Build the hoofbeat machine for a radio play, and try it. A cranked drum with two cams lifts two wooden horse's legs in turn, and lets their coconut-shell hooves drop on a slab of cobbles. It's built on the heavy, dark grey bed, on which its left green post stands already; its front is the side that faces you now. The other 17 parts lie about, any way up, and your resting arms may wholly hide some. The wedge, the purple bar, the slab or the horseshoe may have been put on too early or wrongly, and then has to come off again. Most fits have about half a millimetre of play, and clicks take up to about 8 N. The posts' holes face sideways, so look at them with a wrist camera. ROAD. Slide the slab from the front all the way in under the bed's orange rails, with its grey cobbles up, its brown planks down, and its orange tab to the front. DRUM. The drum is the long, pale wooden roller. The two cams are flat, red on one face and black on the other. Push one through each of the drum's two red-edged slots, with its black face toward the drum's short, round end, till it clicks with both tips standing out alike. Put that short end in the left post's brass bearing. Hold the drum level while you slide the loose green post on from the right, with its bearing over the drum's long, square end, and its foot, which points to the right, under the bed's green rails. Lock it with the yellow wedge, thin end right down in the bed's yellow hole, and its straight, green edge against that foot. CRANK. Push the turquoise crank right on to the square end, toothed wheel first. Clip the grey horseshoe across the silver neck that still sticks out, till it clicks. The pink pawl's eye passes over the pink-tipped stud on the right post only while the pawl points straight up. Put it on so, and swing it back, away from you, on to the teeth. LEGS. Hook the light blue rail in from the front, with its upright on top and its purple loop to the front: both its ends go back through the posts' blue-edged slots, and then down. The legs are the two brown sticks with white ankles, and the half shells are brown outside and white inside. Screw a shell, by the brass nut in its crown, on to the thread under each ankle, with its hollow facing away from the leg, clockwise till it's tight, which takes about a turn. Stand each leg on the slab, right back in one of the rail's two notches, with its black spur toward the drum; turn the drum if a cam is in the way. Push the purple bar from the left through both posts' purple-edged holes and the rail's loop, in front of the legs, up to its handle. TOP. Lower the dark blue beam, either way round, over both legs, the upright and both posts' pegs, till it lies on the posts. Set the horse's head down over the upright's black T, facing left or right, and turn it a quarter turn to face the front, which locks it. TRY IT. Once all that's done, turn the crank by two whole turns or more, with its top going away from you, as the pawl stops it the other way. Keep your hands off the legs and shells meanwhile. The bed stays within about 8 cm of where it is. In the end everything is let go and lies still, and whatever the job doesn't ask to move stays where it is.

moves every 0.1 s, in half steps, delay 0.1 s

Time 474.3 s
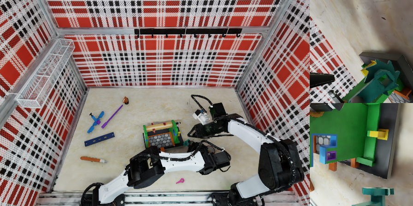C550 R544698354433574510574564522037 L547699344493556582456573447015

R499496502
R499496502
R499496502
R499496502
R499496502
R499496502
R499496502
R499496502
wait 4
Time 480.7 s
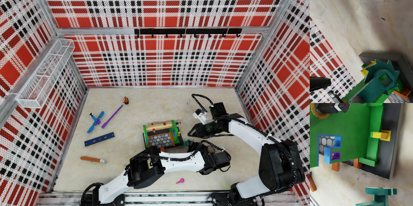C550 R544697354433573510573564522037 L547699344493556582457572447015

hold
hold
hold
hold
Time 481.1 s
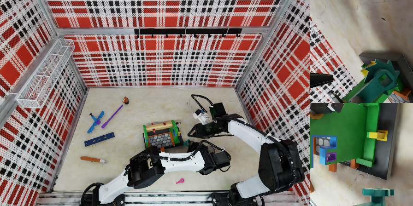C550 R544697354433574510574564522037 L547699344493556582457572447015

R499500497500500500462
R499500497500500500462
R499500497500500500486
hold
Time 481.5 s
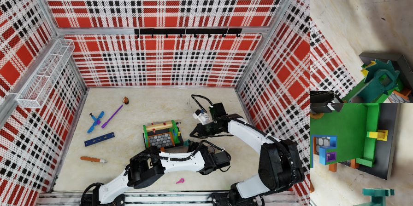C550 R544698354434574510574564522000 L547699344493556582457572447015

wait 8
R500498500502500501540
R500498500502500501540
R500496500500500500532
R501494503502500501508
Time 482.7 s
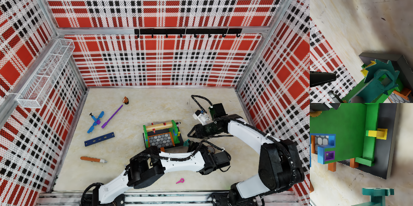C550 R544698354434574510574564522042 L547699344493556582457572447015

R501494503
R499496502
R499496502
hold
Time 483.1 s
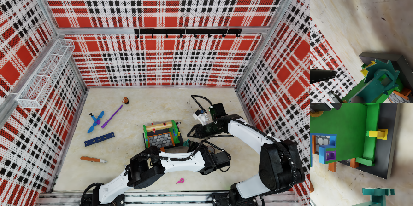C550 R544698354434574510574564522046 L547699344493556582457572447015

R514486496497498501500
R528474491
R538460487
R539448488
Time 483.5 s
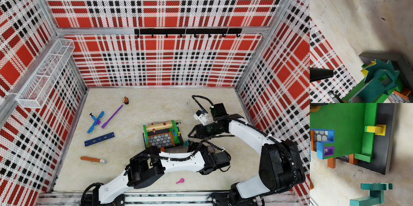C550 R547696353435575510575563521046 L547699344493556582457572447015

R532446493
R525452496500496504500
R514468496
R504482493497496505500
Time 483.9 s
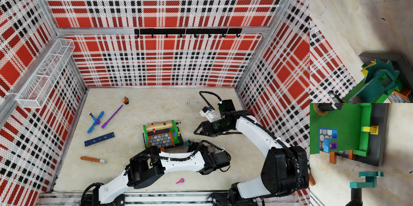C550 R552690354435575512576562522046 L547699344493556582457572447015

R498488492497496505500
R496488495499498506500
R497488498
R497488498501498505500
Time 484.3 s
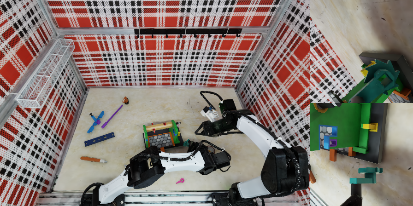C550 R553690353435575510575562521046 L547699344493556582457572447015

R498490499
R499490502
R499494502
R499496502
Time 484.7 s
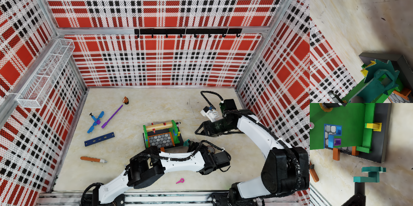C550 R552688353433574510574564522046 L547699344493556582457572447015

hold
hold
hold
R484514507500500500512
R470528512503500499512
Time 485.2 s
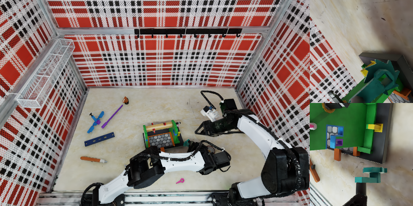C550 R552688353433574510574564522048 L547699344493556582457572447015

R461540514502502501507
R458554512
R467562504494504499500
R472562500491502495500
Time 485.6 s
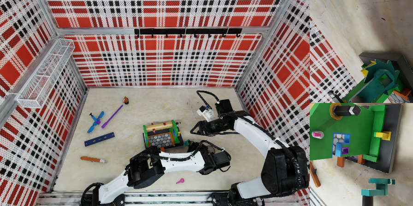C550 R546691354431572512572565525057 L547699344493556582457572447015

R484552500491502495480
R493542500494504494480
R500536500494504494488
R501534498494504494500
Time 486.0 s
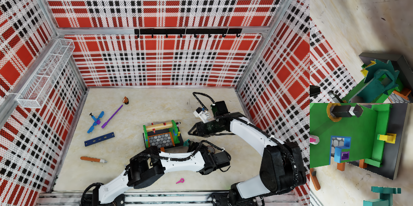C550 R544693354431571511571565525038 L547699344493556582457572447015

R502534497492504493500
R502534497492504493500
R503530495494502494500
R504520498497502494500
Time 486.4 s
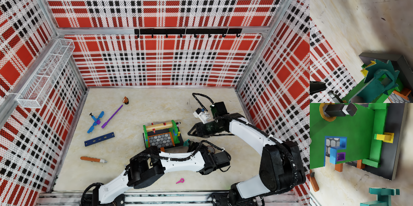C550 R544696354432573510573565523038 L547699344493556582457572447015

R502510501
hold
hold
hold
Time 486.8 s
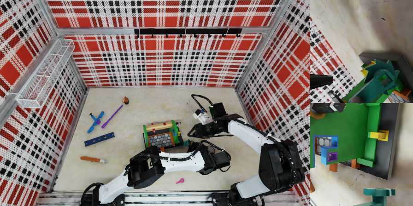C550 R544697354434574511574563522038 L547699344493556582457572447015

hold
hold
R501500498499500502462
R501500498499498502462
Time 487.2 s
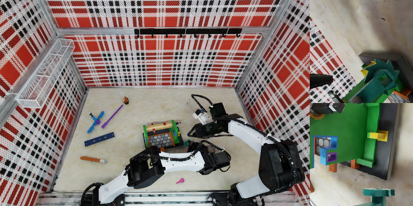C550 R544697354434574511574563522015 L547699344493556582457572447015

R501500498499498502485
hold
hold
R499496497
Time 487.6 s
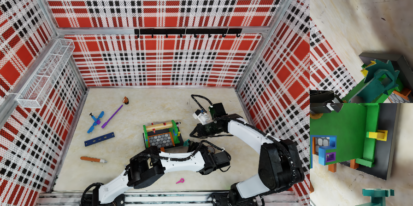C550 R544698354434574510574563522000 L547699344493556582457572447015

R499496497
R499496497
R498496499
R497496498
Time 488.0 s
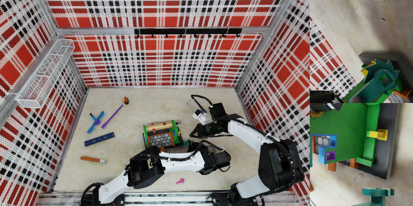C550 R544698354434574510574563523000 L547699344493556582457572447015

R497496501
R497496501
hold
hold
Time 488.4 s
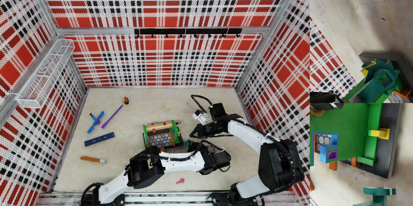C550 R544698353433574509573564523000 L547699344493556582457572447015

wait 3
R501498503500502500540
R501498503500502500540
R501498503500502500532
R501498503500502500508
hold
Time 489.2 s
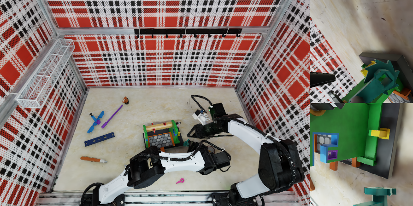C550 R544698353433574509573564522044 L547699344493556582457572447015

hold
hold
hold
R514486496
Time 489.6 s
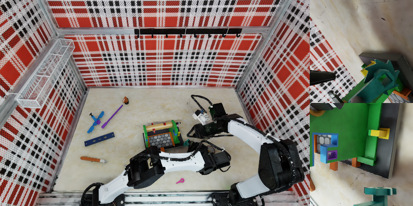C550 R544698353433574509574564522046 L547699344493556582457572447015

R528474491498498499500
R538460487
R540448484
R532448484504496500500
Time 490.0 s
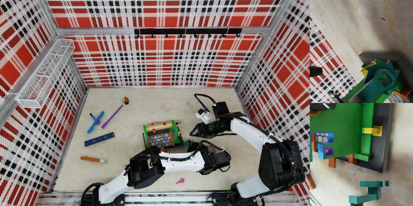C550 R548695354434574509574564519046 L547699344493556582457572447015

R528454488
R517470491
R508484491
R501494487
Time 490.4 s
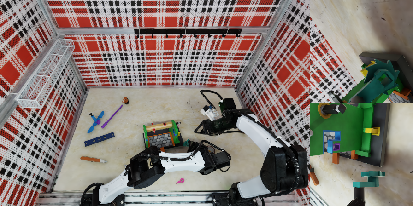C550 R552688354434574511575563521046 L547699344493556582457572447015

R500496488
R500496493
R500496493
R500496496
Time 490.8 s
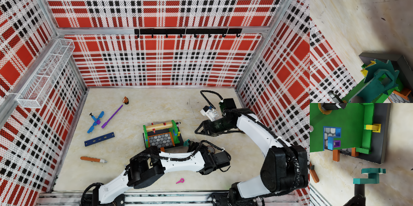C550 R552689353434574509574564521046 L547699344493556582457572447015

R499496497
R501496498
hold
hold
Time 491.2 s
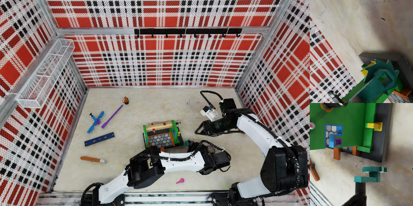C550 R552688352433574509574564522046 L547699344493556582457572447015

hold
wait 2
L497482501
L494466499499500502490
R490498489479510508500 L486458492493496496490
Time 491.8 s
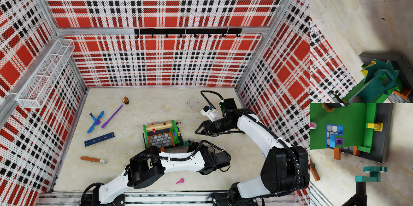C550 R552688352433574509574564522046 L546699344492556582456572446015

R481494477454520515500 L479448485489494491490
R471488467425534521500 L461444472479486476490
R463488460403542524500 L444442460469478466490
R462492454386546524500 L413442442453464454490
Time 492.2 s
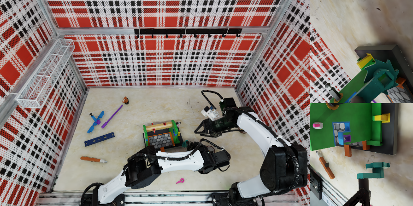C550 R550685350429570503570571503046 L543695341492561578460570441015

R461492452380548523500 L389450428438454448490
R458488452379548517500 L386458429429444447490
R458486452378546514500 L395460429425440447490
R457484454377544512500 L424466439423438450490
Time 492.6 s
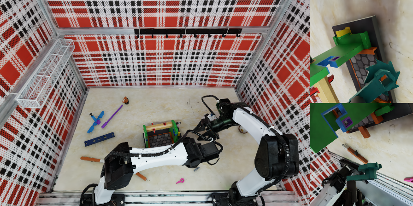C550 R544683344420559487557566451046 L529684333497581559493558419015

R461486456375542508500 L440476444421438454490
R461488459381538505500 L462484457427442462490
R464488463388534502500 L481480466433448463490
R467492469405526500500 L496474479453460470490
